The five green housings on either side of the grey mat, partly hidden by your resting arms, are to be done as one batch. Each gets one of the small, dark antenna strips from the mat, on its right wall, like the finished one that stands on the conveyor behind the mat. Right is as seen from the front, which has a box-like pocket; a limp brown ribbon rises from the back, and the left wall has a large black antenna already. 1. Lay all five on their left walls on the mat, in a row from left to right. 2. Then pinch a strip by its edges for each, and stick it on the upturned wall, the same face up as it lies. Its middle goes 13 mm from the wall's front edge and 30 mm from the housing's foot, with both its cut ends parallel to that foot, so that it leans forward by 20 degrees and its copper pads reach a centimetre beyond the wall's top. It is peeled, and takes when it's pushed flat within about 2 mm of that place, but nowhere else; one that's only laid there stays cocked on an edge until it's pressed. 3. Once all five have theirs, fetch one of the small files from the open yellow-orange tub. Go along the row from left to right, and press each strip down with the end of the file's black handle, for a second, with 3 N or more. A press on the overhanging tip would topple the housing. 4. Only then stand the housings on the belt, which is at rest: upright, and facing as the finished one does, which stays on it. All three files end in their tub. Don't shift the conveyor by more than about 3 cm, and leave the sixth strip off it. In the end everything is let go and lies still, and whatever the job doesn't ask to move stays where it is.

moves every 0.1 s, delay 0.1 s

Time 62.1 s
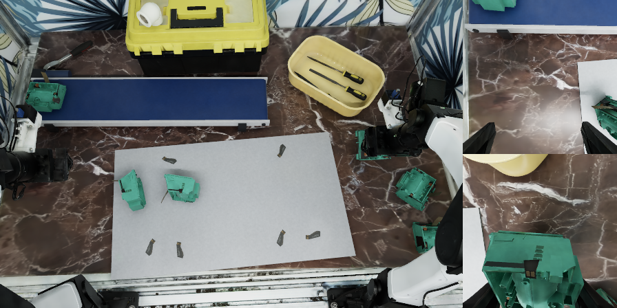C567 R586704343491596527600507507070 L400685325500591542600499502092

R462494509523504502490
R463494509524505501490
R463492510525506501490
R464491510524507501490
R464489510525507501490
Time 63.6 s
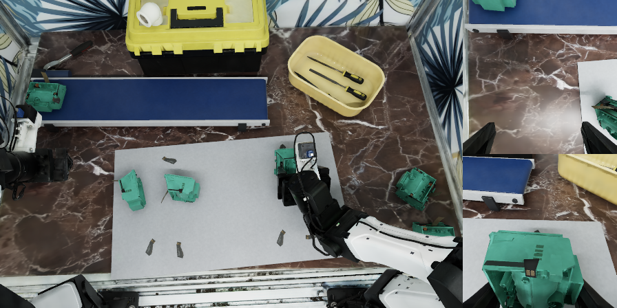C567 R535704329488558581599501514070 L400685325500591542600499502092

R473487501520507506490
R466492496520505504490
R475492498516505504490
R475488500518506506490
R470485500520506507490
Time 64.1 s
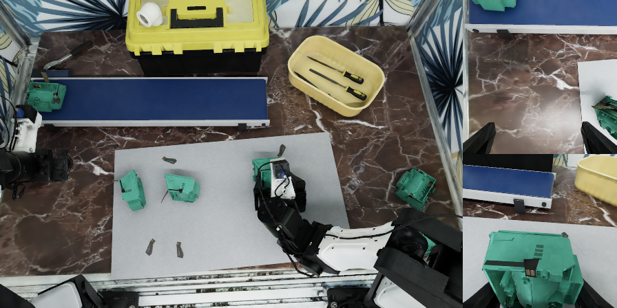C567 R523705325487545589599497516070 L400685325500591542600499502092

R461488497521505507490
R470487499517505507490
R474485501517506508490
R477485500516506508490
R475492498515505506490
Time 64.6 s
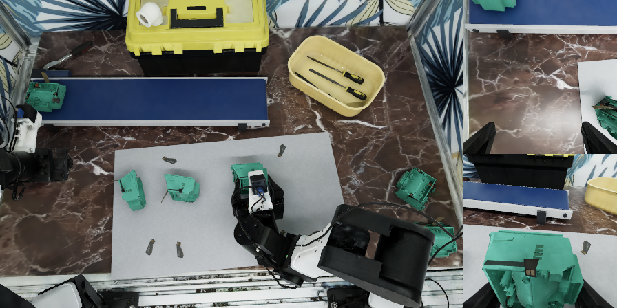C567 R510704323486529595599497516070 L400685325500591542600499502092

R477494495514504505490
R487492498511504505490
R493495500509505505490
R495499500507504504490
R494504499506504503490
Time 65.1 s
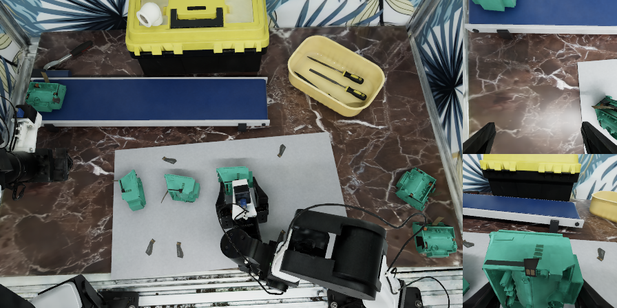C567 R502704321486517597599497515070 L400685325500591542600499502092

R495507498505503503490
R496506498505502503490
R496505498505502503490
R496505498504502503490
R496504498504502503490
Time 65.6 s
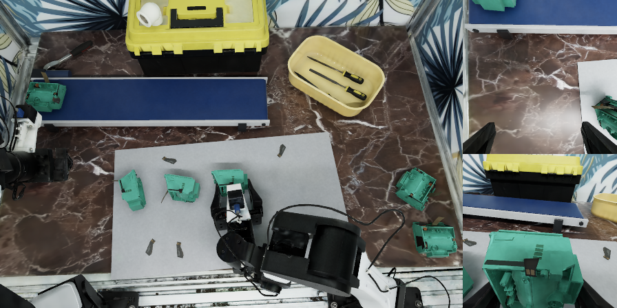C567 R499706321486514598599495514070 L400685325500591542600499502092

R498503498503502504490
R501503498503502503490
R502503499502502503490
R502503499502502503490
R502504499501502503490
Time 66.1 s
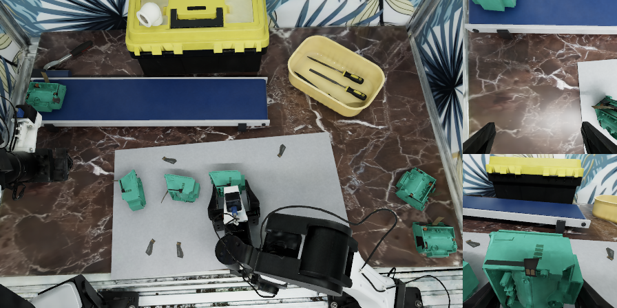C567 R498706320486512598599496514070 L400685325500591542600499502092

R502504499501502502490
R502503499
hold
hold
R500501500501500502490
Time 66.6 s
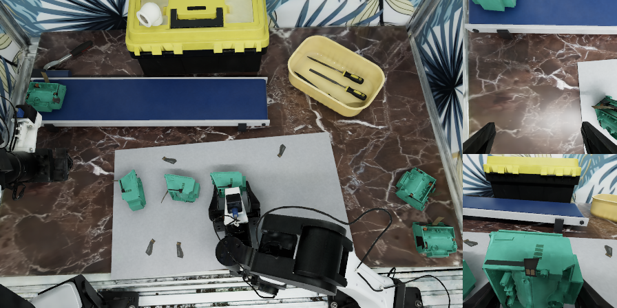C567 R499707320488511599599496513070 L400685325500591542600499502092

R500505500501500502490
R500508500
R500508500
R499505500
R499505500
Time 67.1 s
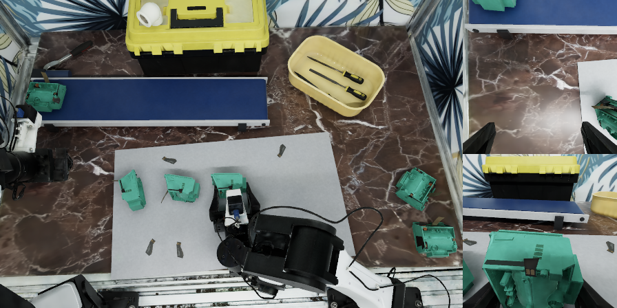C567 R499710320488510599599499512070 L400685325500591542600499502092

R500503500500500499524
R500502500499500499524
R500502500499499498518
R500502500
R500502499
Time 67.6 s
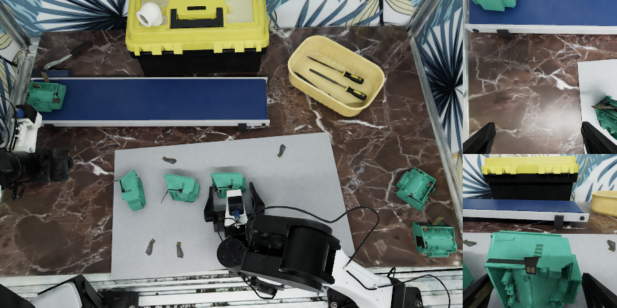C567 R499710320489509599599500511092 L400685325500591542600499502092

R500502499
R500502499
R500502500
hold
hold
hold
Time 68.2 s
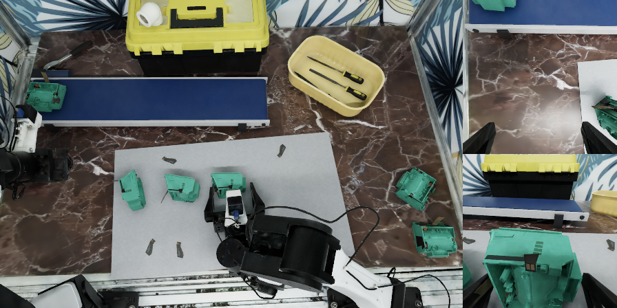C567 R499711320489510599599499512092 L400685325500591542600499502092

hold
hold
hold
hold
R503499494500502500500
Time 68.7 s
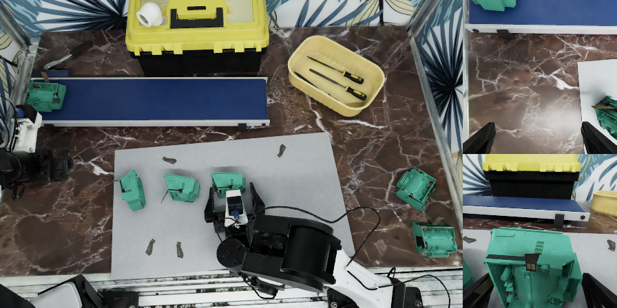C567 R499711320488510599599498512092 L400685325500591542600499502092

R505499488
R507500480500503500500
R508500475499503500500
R514490477499505503500
R520479481499507506500
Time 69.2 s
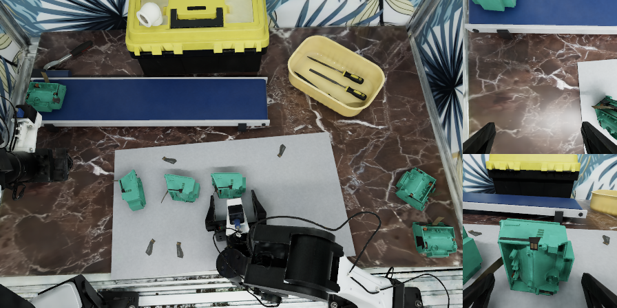C567 R500710313486512598599496514092 L400685325500591542600499502092

R533468496498512510500
R542462508497515512500
R547469514496516510500
R549480516495516507500
R548490515494514504500
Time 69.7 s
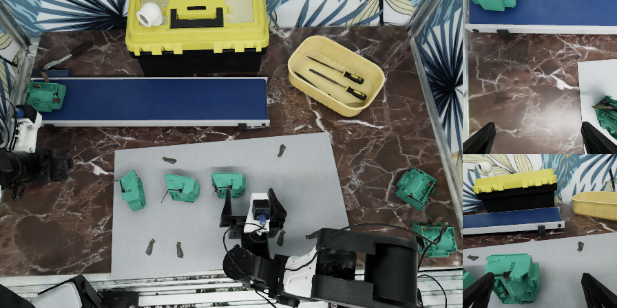C567 R511695314495514599599512503092 L400685325500591542600499502092

R534499508495510501500
R533500508495509502500
R535500508494509503500
R542496511493511505500
R532496508495509504500
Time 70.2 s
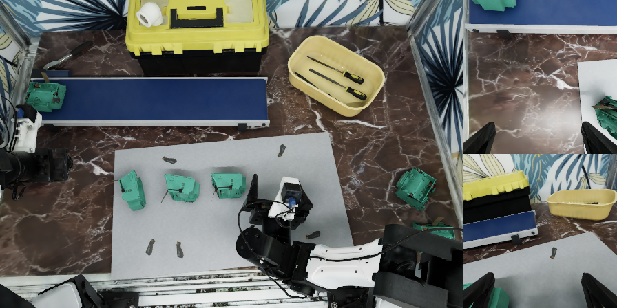C567 R527690320510521597597519486092 L400685325500591542600499502092

R531501506494508504500
R535507505492509503500
R543505507491511505500
R532503505494509504500
R532506501493509503500
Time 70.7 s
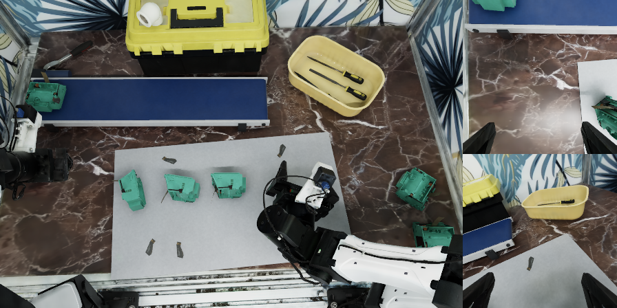C567 R540689323520529594593524473092 L400685325500591542600499502092

R536509500491510503500
R543508501491513504500
R547506499490515506500
R546509495489515505500
R541508493489513505500
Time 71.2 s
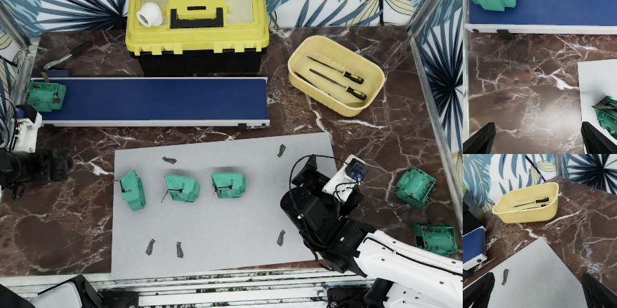C567 R555690325532539586586527456092 L400685325500591542600499502092

R540506490490514506500
R539503488490514507500
R534501489491513507500
R533498486492514508500
R533497483492514509500
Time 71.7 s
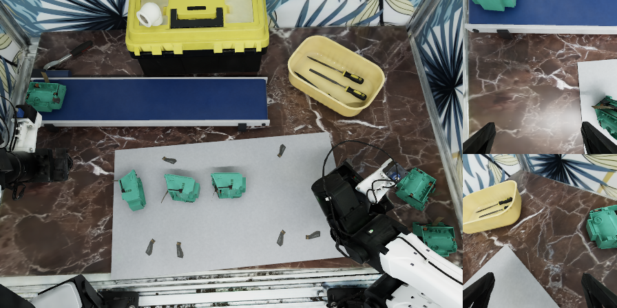C567 R572692321544553573573527437092 L400685325500591542600499502092

R529497483493513508500
R529497479493513509500
R529498476492513510500
R527498478494512509500
R526499476495512509500
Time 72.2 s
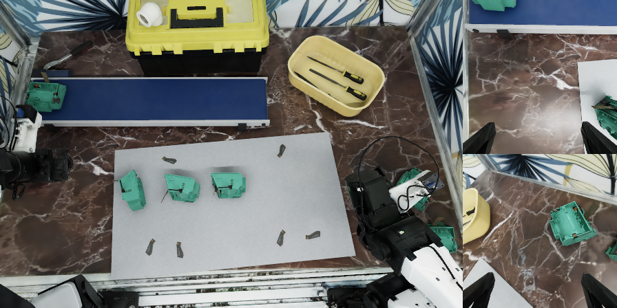C567 R586691313549564559555529422092 L400685325500591542600499502092

R525501474495511510500
R523501475496511509500
R522505473496511509500
R521508471496510509500
R520510472495510509500
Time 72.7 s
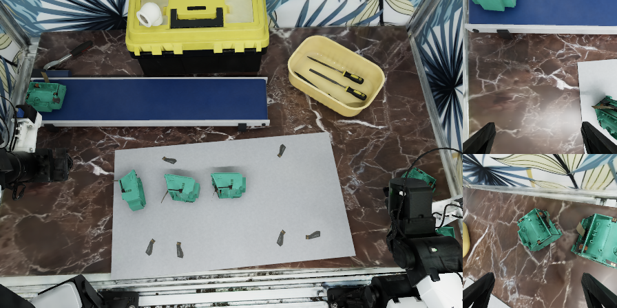C567 R597691303551571548534534413092 L400685325500591542600499502092

R518515470494511508500
R514517474494509507500
R512517476495508507500
R509512483496506505500
R506510488496504504500
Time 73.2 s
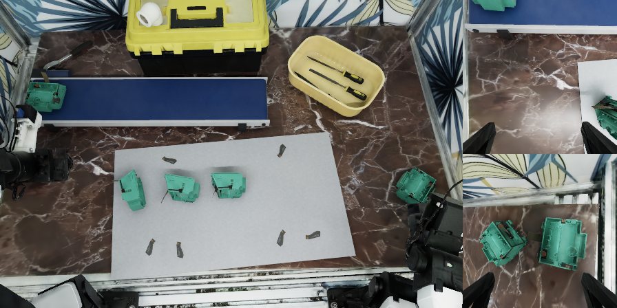C567 R606697291551579534512532406092 L400685325500591542600499502092

R505510492496503502500
R505510492496504502500
R506509492496504501500
R506507494496504501500
R506506495497504501500
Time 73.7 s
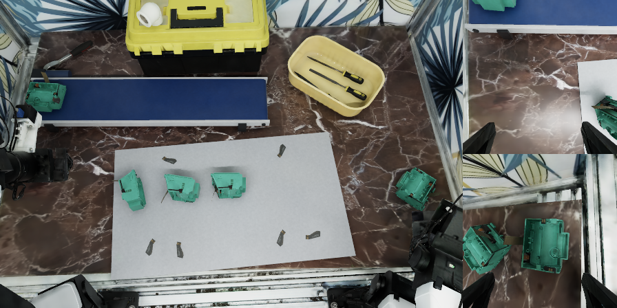C567 R608700287550582528505529404092 L400685325500591542600499502092

R506506496497504500500
R506505496497504500500
R506503497498503499500
R506501498499503499500
R505500500
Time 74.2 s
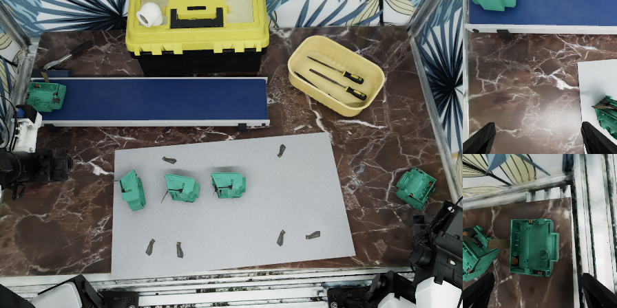C567 R608703284549584522500525403092 L400685325500591542600499502092

R505499502
R505498502
R504499502
R504499502
R504499502
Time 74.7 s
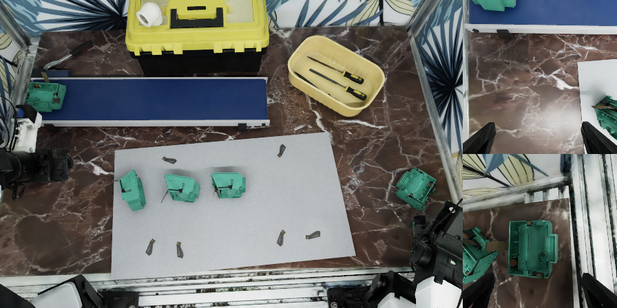C567 R609703285549584522499525403092 L400685325500591542600499502092

R503498501
R502498500
R502498499
R502498499
R502498499
R501499499
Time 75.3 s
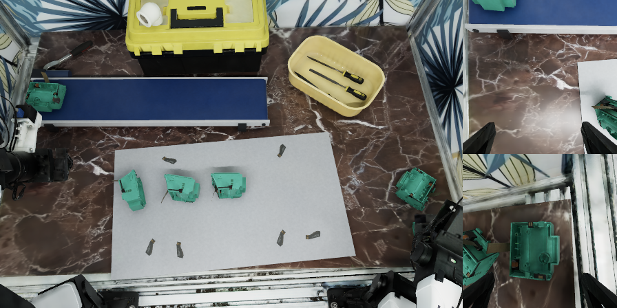C567 R609703285549584522499525403092 L400685325500591542600499502092

hold
hold
hold
hold
R510505510503499498500
R520512519505499496500
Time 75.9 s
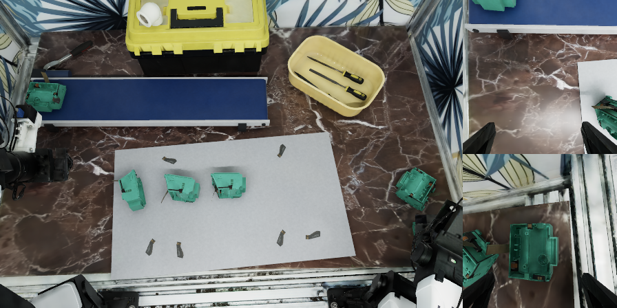C567 R610703285550584522499525403092 L400685325500591542600499502092

R522523518503499498500
R519529515501499500500
R513518514503498500500
R509511513504498499495
R506508511505498500495
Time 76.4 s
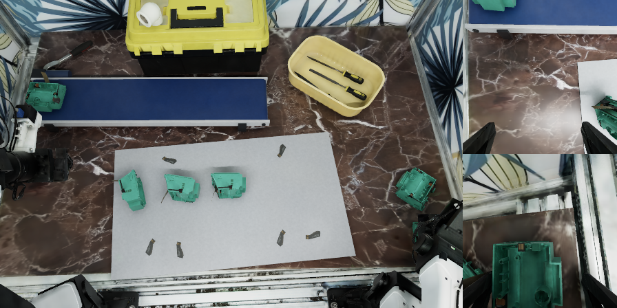C567 R616712287551584517497521402092 L400685325500591542600499502092

R503507507503498500491
R501508504502498502494
R498506504501498502493
R498505503502498502500
R497505503502498502493
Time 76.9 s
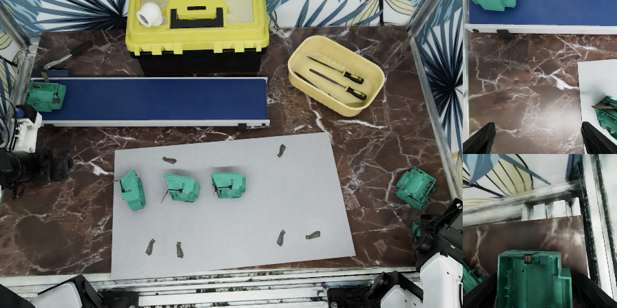C567 R618713288553583519497524403081 L400685325500591542600499502092

R496505503501498502495
R496506502501498503493
R496505502501498503495
R496505501501499502493
R497504501501499502495
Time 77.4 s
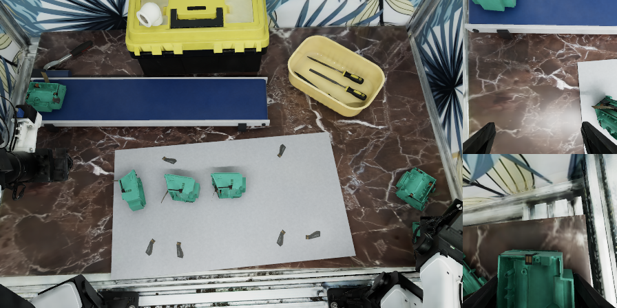C567 R618714289552583520498525403071 L400685325500591542600499502092

R497503502501499502488
R498503501500500501488
R498503501500500501489
R498502500
R499503500
R498487500
R498471500
R498473499
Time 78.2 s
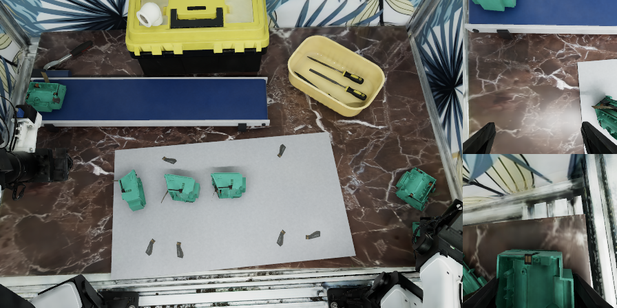C567 R618713289551584520498524403069 L400685325500591542600499502092

R500478500
R499491498
R499496497
R501494500
R503492501
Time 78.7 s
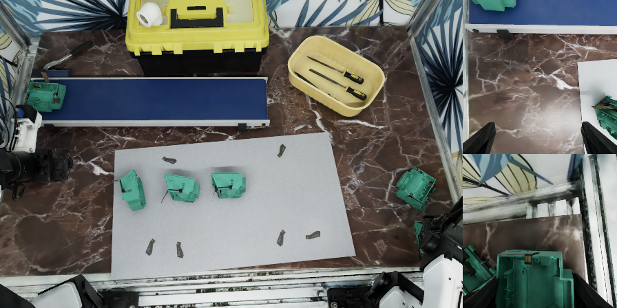C567 R617709288550584520498524403069 L400685325500591542600499502092

R503492502
R503493502
R502496501
R501499499
R502499499
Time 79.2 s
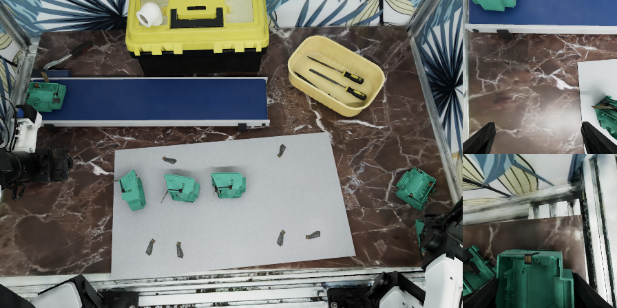C567 R617707289550584520498525403069 L400685325500591542600499502092

R502499499
hold
hold
hold
hold
R493485511500495500490
